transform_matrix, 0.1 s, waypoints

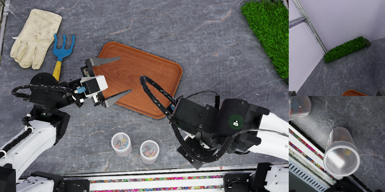R 104 -101 176, 4 6 -100, 71 -70 -1, 82. L 275 89 244, 30 -95 5, -85 -29 -44, 83. Camera -17 46 864, 35 -2 -94, -4 -100 1
right matrix: 0.701 0.712 0.036 0.104 0.710 -0.702 0.057 -0.101 0.066 -0.014 -0.998 0.176; gripper: 0.082
left matrix: -0.435 -0.847 0.304 0.275 -0.096 -0.293 -0.951 0.089 0.895 -0.443 0.046 0.244; gripper: 0.083

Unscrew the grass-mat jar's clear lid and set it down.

right matrix: 0.709 0.705 0.023 0.098 0.704 -0.709 0.041 -0.107 0.046 -0.013 -0.999 0.181
left matrix: -0.466 -0.853 0.234 0.269 -0.072 -0.227 -0.971 0.080 0.882 -0.470 0.044 0.250; gripper: 0.082
